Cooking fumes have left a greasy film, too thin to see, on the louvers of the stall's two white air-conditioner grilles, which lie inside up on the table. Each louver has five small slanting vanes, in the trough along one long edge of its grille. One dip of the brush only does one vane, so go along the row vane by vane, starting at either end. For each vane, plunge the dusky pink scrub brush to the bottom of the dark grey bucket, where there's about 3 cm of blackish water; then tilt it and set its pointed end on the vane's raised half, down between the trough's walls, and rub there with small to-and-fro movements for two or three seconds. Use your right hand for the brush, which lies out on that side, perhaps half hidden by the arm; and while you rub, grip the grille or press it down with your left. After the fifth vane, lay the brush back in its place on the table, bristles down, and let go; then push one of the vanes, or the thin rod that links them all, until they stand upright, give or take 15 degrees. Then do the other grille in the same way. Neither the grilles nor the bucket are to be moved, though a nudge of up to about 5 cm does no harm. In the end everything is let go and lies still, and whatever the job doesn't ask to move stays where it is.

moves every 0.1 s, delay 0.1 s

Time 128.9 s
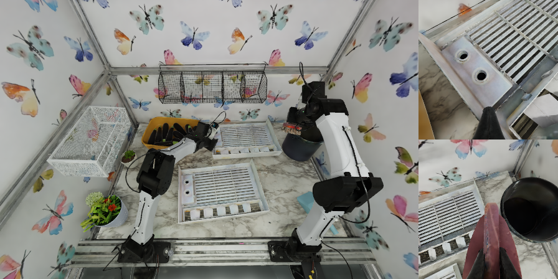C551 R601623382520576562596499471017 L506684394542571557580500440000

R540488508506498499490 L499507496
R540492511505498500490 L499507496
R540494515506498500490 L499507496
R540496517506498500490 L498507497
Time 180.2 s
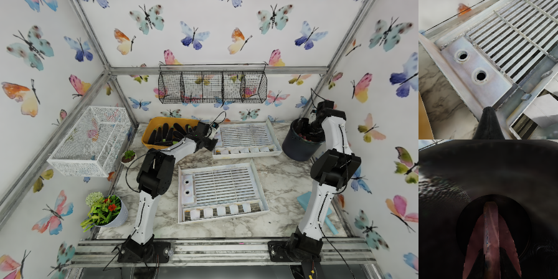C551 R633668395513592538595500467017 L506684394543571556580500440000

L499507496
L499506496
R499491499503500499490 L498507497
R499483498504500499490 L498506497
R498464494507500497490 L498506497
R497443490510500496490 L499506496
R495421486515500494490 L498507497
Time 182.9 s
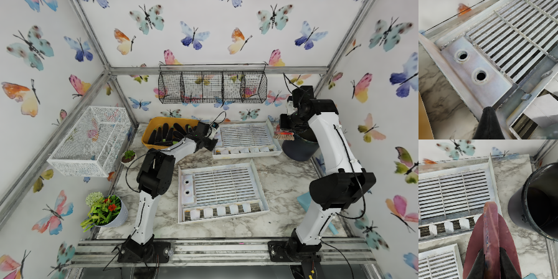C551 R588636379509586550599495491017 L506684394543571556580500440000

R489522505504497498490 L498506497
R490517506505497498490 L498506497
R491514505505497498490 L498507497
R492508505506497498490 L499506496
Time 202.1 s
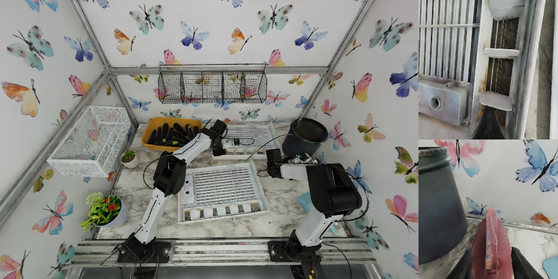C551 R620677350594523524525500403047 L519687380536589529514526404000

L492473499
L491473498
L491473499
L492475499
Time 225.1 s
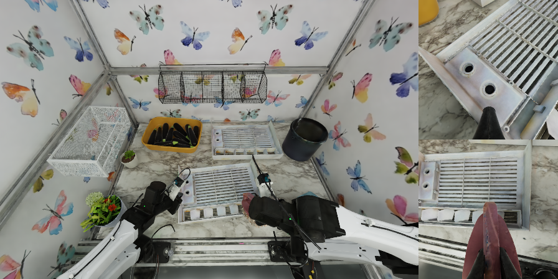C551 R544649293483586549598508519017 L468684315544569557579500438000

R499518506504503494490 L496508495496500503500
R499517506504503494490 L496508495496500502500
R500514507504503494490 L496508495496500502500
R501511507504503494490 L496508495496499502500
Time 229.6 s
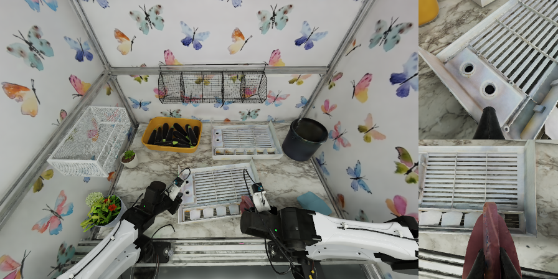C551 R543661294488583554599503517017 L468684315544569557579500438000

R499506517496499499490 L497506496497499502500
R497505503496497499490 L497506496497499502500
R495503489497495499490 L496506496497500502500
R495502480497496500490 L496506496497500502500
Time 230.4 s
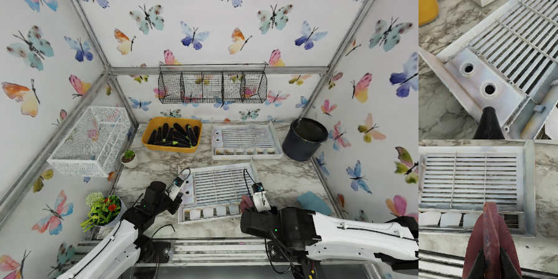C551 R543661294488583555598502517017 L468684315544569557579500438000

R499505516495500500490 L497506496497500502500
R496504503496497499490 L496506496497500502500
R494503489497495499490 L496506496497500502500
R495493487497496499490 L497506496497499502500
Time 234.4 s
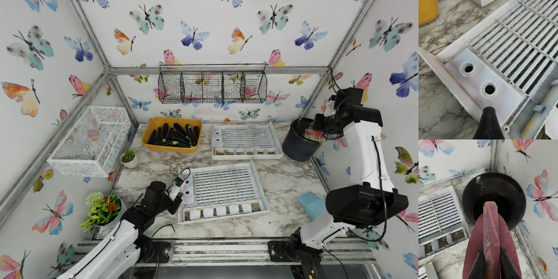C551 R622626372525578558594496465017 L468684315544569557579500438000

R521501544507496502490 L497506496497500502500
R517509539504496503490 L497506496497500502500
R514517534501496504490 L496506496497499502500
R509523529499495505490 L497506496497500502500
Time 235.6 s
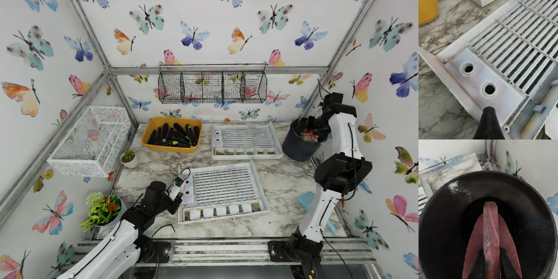C551 R633653391521588543593495464017 L468684315544569557579500438000

R500530515499496506490 L496506496497499502500
R500525515500496506490 L496506496497500502500
R500519515502496505490 L496506496497500502500
R500514515503496505490 L497506496497500502500
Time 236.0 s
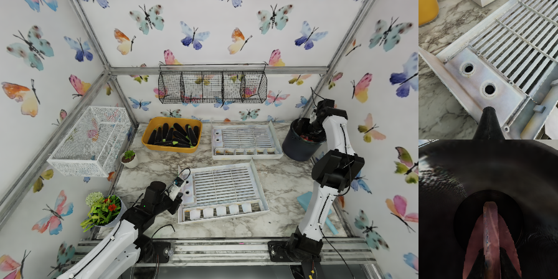C551 R634665392518592535593495464017 L468684315544569557579500438000

R500508513504496505490 L497506496497500502500
R500506513504496504490 L496506496497499502500
R500508513504496505490 L497506496497500502500
R499508512503496505490 L497506496497499502500
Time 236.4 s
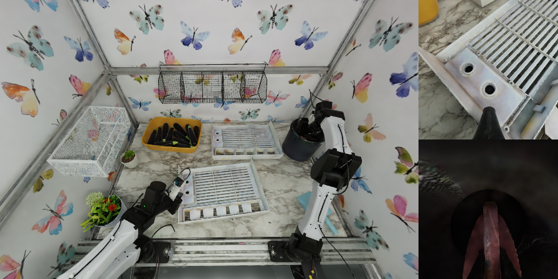C551 R634668393518592535593495465017 L468684315544569557579500438000

R499508511503497505490 L496506496497499502500
R498508509503496505490 L496506496497499502500
R497502507503496505490 L496506496497500502500
R497495506504496504490 L496506496497500502500
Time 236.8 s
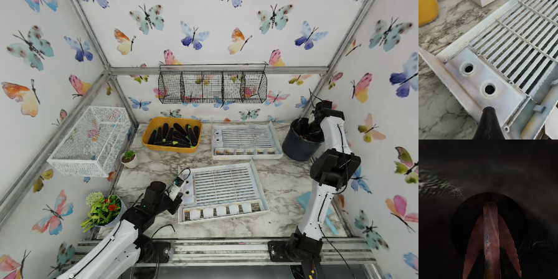C551 R634668394518592535593495465017 L468684315544569557579500438000

R497496506504496504490 L497506496497500502500
R497496506504496504490 L497506496497500502500
R497496506504496504490 L497506496497499502500
R497496506504496504490 L496506496497499502500
R497496506504496504490 L496506496497499502500
R497496505504497504490 L496506496497500502500
R496496505504498504490 L497506496497500502500
R496496505503498503490 L497506496497500502500
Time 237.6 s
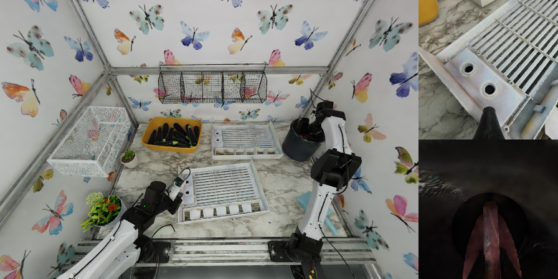C551 R634668395515592537594498466017 L468684315544569557579500438000

R498497504 L496506496497499502500
R500497502 L496506496497499502500
R501497501 L496506496497499502500
R502497501 L497506496497500502500
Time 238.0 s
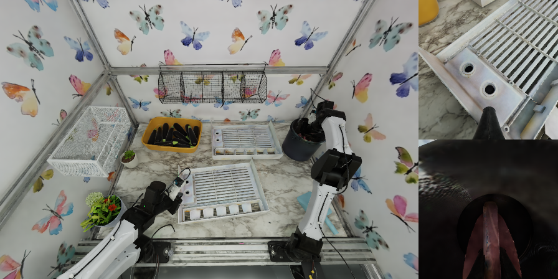C551 R633668395512592538595501468017 L468684315544569557579500438000

R502497501 L497506496497500502500
R502498501 L496506496497500502500
L496506496497499502500
R501502499 L497506496497499502500
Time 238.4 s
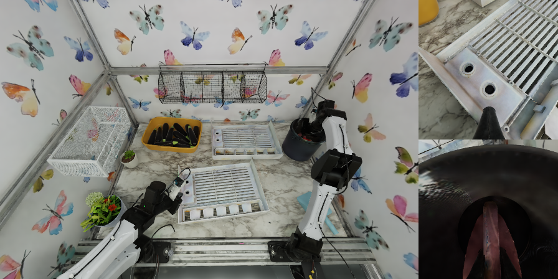C551 R633667396513591539595501468017 L468684315544569557579500438000

R500502499 L496506496497499502500
R500502499 L496506496497500502500
R500502499 L496506496497500502500
R500502499 L497506496497500502500
R500494498501501499490 L497506496497500502500
R499486496502501499490 L496506496497499502500
R497467493505500498490 L496506496497499502500
R496448489509500496490 L497506496497500502500
R494426485513500495490 L497506496497500502500
R493409482517500494490 L496506496497499502500
R495426487514500495490 L496506496497499502500
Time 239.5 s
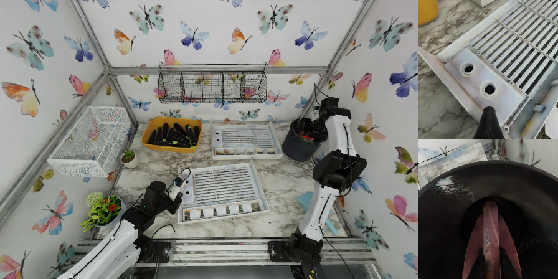C551 R633653393515587547595500468017 L468684315544569557579500438000

R493432484514500495490 L496506496497499502500
R491437481514500495490 L496506496497500502500
R485441476513500495490 L497506496497500502500
R480438473515499495490 L497506496497500502500
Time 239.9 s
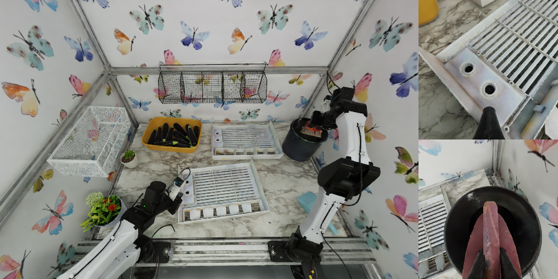C551 R631637388518581555595500468017 L468684315544569557579500438000

R476445473514499495490 L496506496497499502500
R470456475512498496490 L497506496497499502500
R466471476508497497490 L496506496497499502500
R465482475506498498490 L496506496497500502500
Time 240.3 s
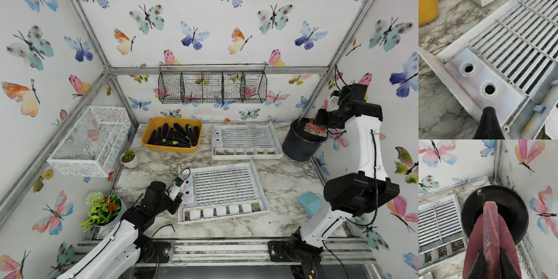C551 R623624377520576562596500471017 L468684315544569557579500438000

R466487474505499499490 L497506496497500502500
R466487473505499499490 L496506496497500502500
R467485473505499499490 L497506496497500502500
R467486473505499499490 L497506496497500502500
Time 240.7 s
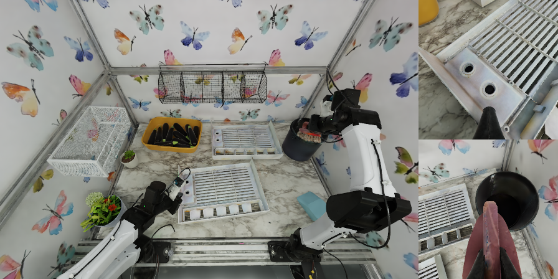C551 R612624369517577562597499474017 L468684315544569557579500438000

R467491472504499500490 L496506496497499502500
R467497470503499500490 L496506496497499502500
R468501469502499501490 L496506496497499502500
R469504469501499501490 L496506496497500502500
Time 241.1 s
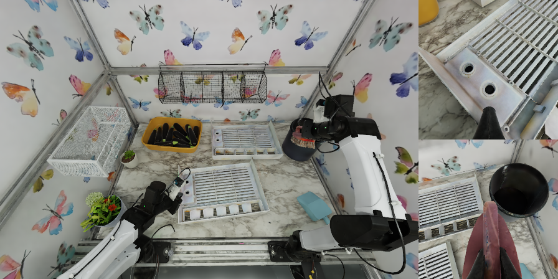C551 R600623358514576563598499480017 L468684315544569557579500438000

R470506470501498501490 L496506496497500502500
R470508470500498500490 L497506496497500502500
R470510470500498500490 L497506496497500502500
R470511470500498500490 L497506496497499502500
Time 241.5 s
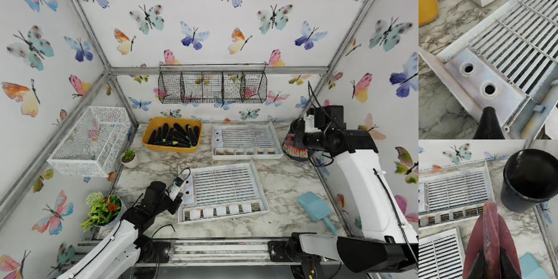C551 R590625350510577563599499485017 L468684315544569557579500438000

R472512470500499501490 L496506496497499502500
R472513470499499501490 L496506496497500502500
R473513470499500501490 L496506496497500502500
R473514470499500500490 L497506496497500502500
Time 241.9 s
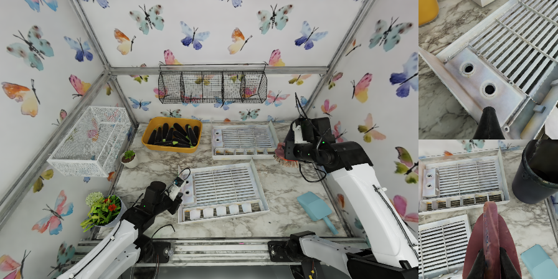C551 R577630339504579562600500493017 L468684315544569557579500438000

R474515470499500500490 L497506496497500502500
R475515470499501500490 L496506496497499502500
R477515470498501500490 L496506496497499502500
R477515471498502500490 L496506496497499502500
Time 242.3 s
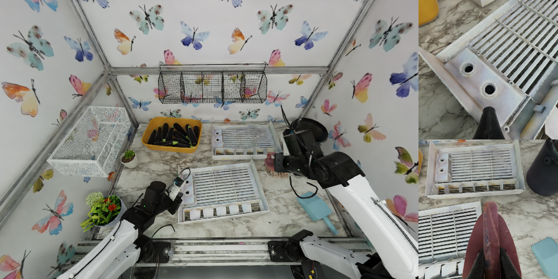C551 R566634329499580560600501501017 L468684315544569557579500438000

R478516471498502499490 L496506496497500502500
R478517471499502499490 L497506496497500502500
R479517470499502499490 L497506496497499502500
R481517471499503499490 L496506496497499502500
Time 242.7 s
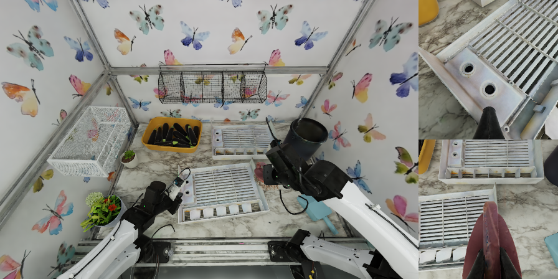C551 R554638319494582556600502508017 L468684315544569557579500438000

R481516472499503499490 L496506496497499502500
R482517473500503498490 L496506496497500502500
R481518474499503497490 L496506496497500502500
R481520475499503497490 L497506496497500502500
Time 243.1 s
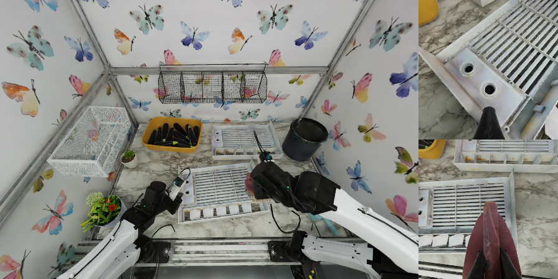C551 R544642309489584554599505514017 L468684315544569557579500438000

R480520476499503497490 L497506496497500502500
R481520476500502497490 L496506496497499502500
R482518477501502496490 L497506496497500502500
R491514486502503496490 L496506496497499502500
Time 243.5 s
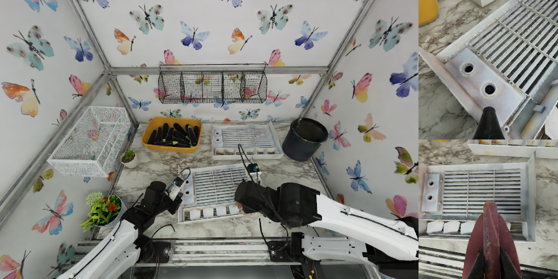C551 R534647299486586549598506518017 L468684315544569557579500438000

R495515490503504496490 L496506496497499502500
R498514494503504497490 L496506496497499502500
R497515494504503497490 L496506496497500502500
R496516494503502496490 L496506496497500502500
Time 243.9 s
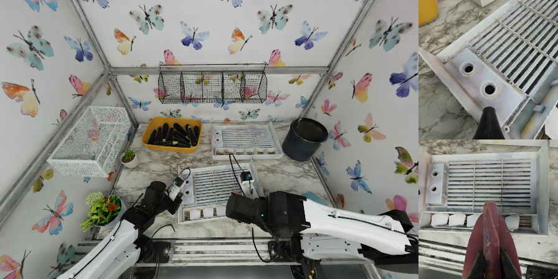C551 R530650294485587548598506518017 L468684315544569557579500438000

R500512498504502496490 L497506496497499502500
R503512501504502496490 L497506496497499502500
R507512503504503496490 L496506496497499502500
R508513503504502496490 L496506496497500502500
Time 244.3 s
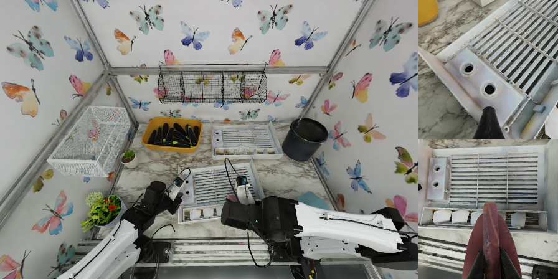C551 R527653293485587547598507518017 L468684315544569557579500438000

R507513503504502496490 L496506496497500502500
R507513503505502496490 L497506496497500502500
R506513502505502496490 L497506496497500502500
R507510503505502496490 L496506496497499502500
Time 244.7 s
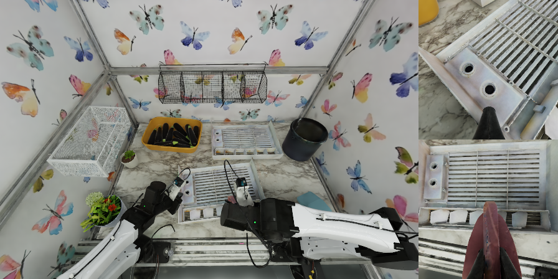C551 R527656292485587547598507518017 L468684315544569557579500438000

R508507504505502496490 L497506496497499502500
R508505505505502496490 L497506496497499502500
R509505505505502496490 L496506496497500502500
R510505505505502495490 L496506496497500502500
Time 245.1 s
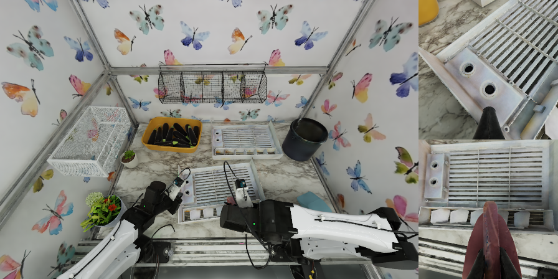C551 R527657292485587547598508518017 L468684315544569557579500438000

R510505505504502495490 L496506496497500502500
R509503504504501496490 L497506496497499502500
R507502503503501496490 L497506496497499502500
R506501501502500497490 L496506496497499502500
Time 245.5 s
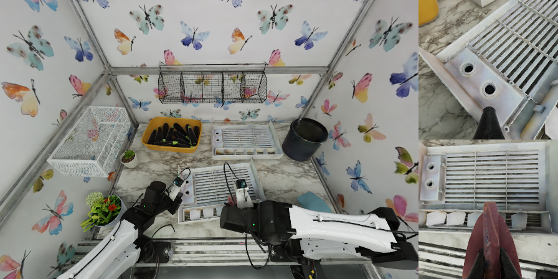C551 R528658293487586550598505517017 L468684315544569557579500438000

R504500500 L496506496497500502500
R502500500 L496506496497500502500
L497506496497500502500
L497506496497499502500
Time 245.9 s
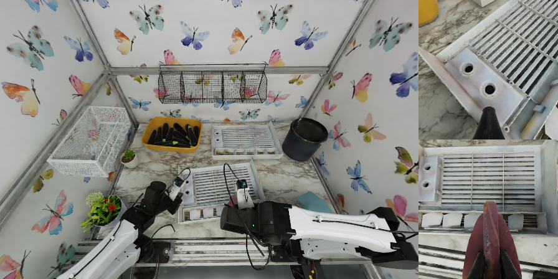C551 R529658293489585551599503517017 L468684315544569557579500438000

L496506496497499502500
L496506496497499502500
L496506496497500502500
R500504500 L496506496497500502500
R500508500 L496506496497500502500
R499511500 L497506496497500502500
R498510500 L497506496497500502500
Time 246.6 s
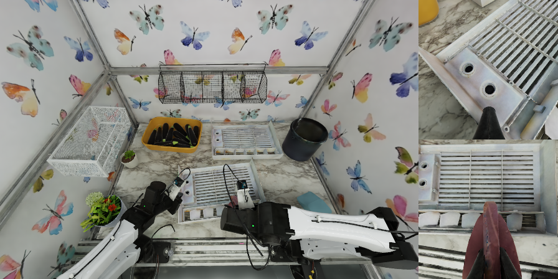C551 R530660293491586551599501517017 L468684315544569557579500438000

R496506501 L496506496497499502500
R495505501499500503490 L496506496497499502500
R495502501499500503490 L496506496497499502500
R495501501 L497506496497500502500
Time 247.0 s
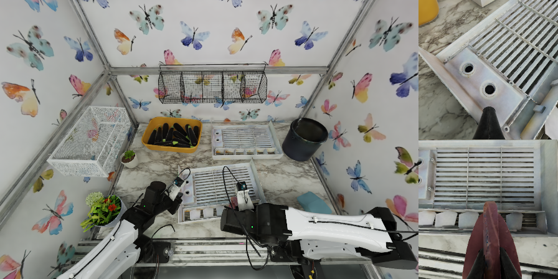C551 R530662293491586551599500517017 L468684315544569557579500438000

R494502506499499503490 L496506496497500502500
R493504512499499503490 L496506496497500502500
R492503504499499503490 L496506496497499502500
R492502492499499503490 L497506496497499502500
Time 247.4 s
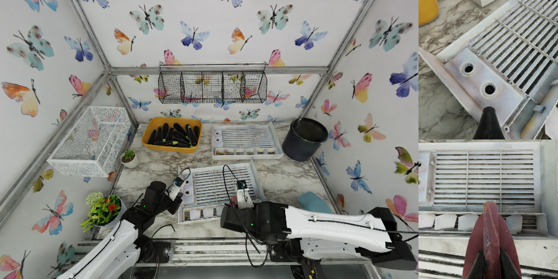C551 R530662295491585551599501516017 L468684315544569557579500438000

R492501481498498502490 L497506496497500502500
R493500476 L496506496497500502500
R495502489497500502490 L496506496497500502500
R496503502496501502490 L497506496497499502500
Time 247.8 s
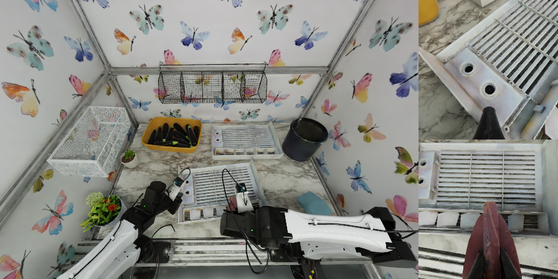C551 R529662291490584554598500519017 L468684315544569557579500438000

R496504512495501502490 L497506496497500502500
R496504518496501502490 L496506496497499502500
R495503506497499502490 L496506496497500502500
R493503490497497501490 L496506496497499502500
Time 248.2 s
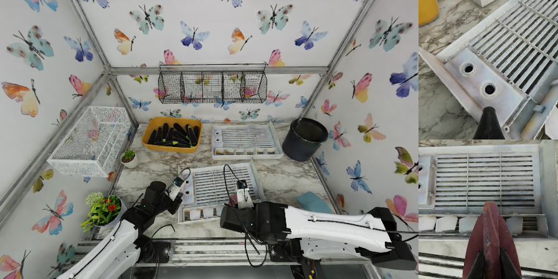C551 R530662296491585552599502515017 L468684315544569557579500438000

R493502480497497501490 L496506496497499502500
R494501475497498501490 L496506496497499502500
R497502489497500501490 L496506496497500502500
R498503502496501502490 L496506496497500502500
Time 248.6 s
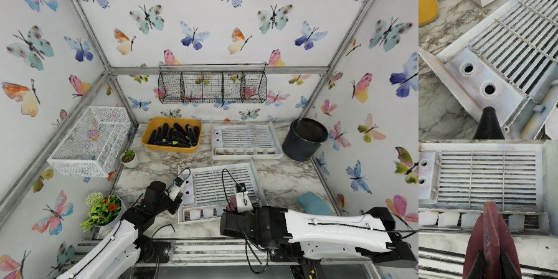C551 R529662291489584553598501519017 L468684315544569557579500438000

R498504512495502502490 L497506496497499502500
R497505518496501502490 L497506496497499502500
R496504505497499501490 L496506496497499502500
R493503489497497501490 L496506496497500502500
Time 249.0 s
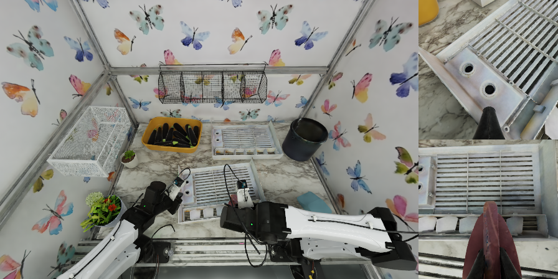C551 R530662296491585552599502515017 L468684315544569557579500438000

R493502480497497501490 L496506496497500502500
R494501476497498501490 L497506496497500502500
R496502489497500501490 L497506496497499502500
R497503502496501502490 L496506496497499502500
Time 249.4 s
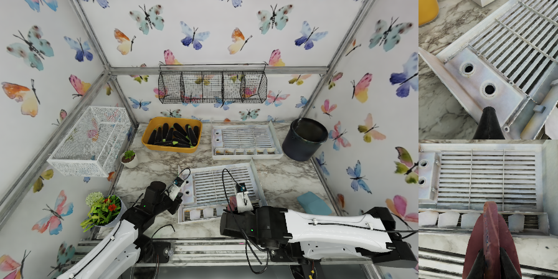C551 R529662292489584554598501519017 L468684315544569557579500438000

R497504512495501502490 L496506496497499502500
R497505517495501502490 L496506496497500502500
R496504505497499501490 L496506496497500502500
R494503489497497501490 L497506496497500502500
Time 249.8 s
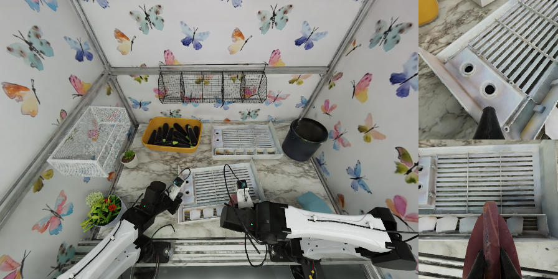C551 R530662296490585552599502515017 L468684315544569557579500438000

R494493488498497501490 L497506496497499502500
R496483491 L496506496497499502500
R502466499497501501490 L496506496497499502500
R505451505498502502490 L496506496497500502500
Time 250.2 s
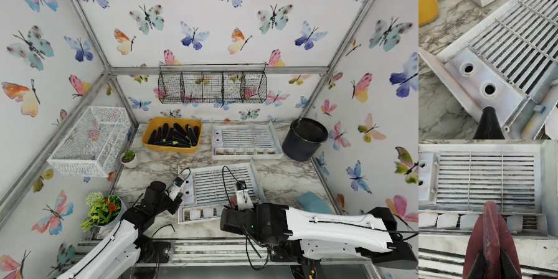C551 R529660294490585552598501518017 L468684315544569557579500438000

R516456513499503501490 L496506496497500502500
R527468519499504499490 L496506496497500502500
R535478522499504497490 L497506496497499502500
R536480523500503498490 L497506496497499502500
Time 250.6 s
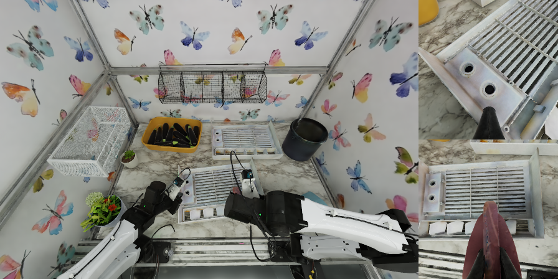C551 R535647300493584554599501510017 L468684315544569557579500438000

R532479524501501500490 L496506496497499502500
R529480524501501501490 L496506496497500502500
R528481525501500501490 L496506496497500502500
R526481525501500502490 L497506496497500502500
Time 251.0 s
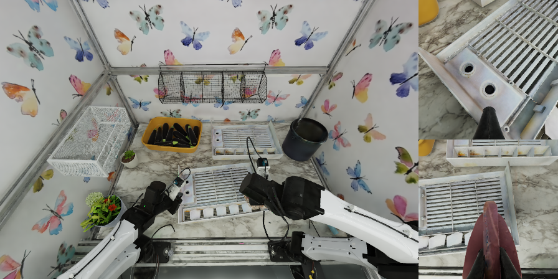C551 R548643309500583555600499502017 L468684315544569557579500438000

R525480526502499503490 L497506496497499502500
R522479527503498504490 L496506496497499502500
R520478529504498504490 L496506496497499502500
R518477531505498505490 L496506496497500502500
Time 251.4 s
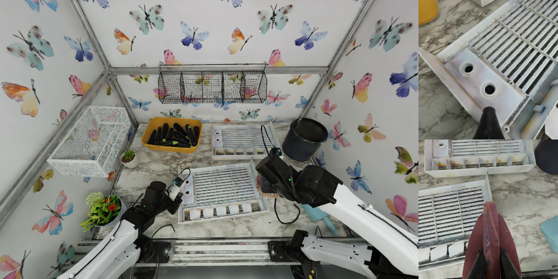C551 R559640316506583555600496496017 L468684315544569557579500438000

R517476532506498505490 L496506496497500502500
R517475534507497506490 L497506496497500502500
R516474535508497505490 L497506496497499502500
R516474537508497505490 L496506496497499502500
